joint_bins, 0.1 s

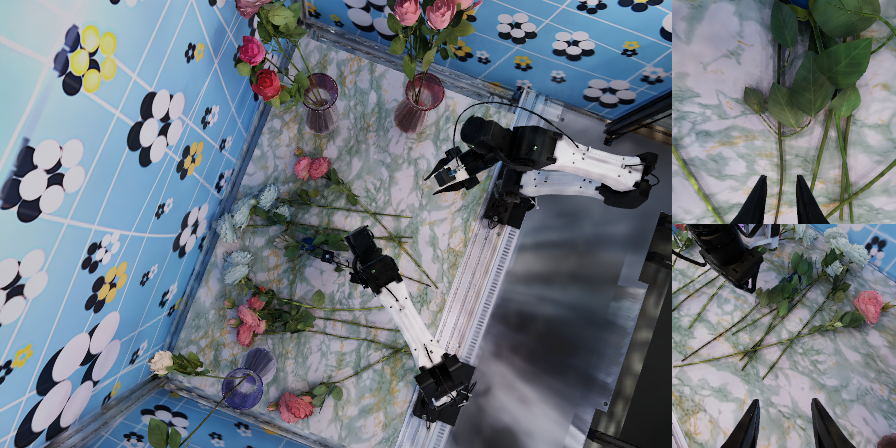R joints 5 55 57 -52 -33 -34, 241 -193 234, 48 58 -65, 77 -64 1, 36. L joints -40 117 99 -65 -7 -48, 335 51 93, 16 2 -99, 15 -99 0, 20. Camera 405 40 1210, 2 -6 -100, -93 -36 0

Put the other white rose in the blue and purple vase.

128 128 128 128 128 128 100 129 131 124 135 128 129 53
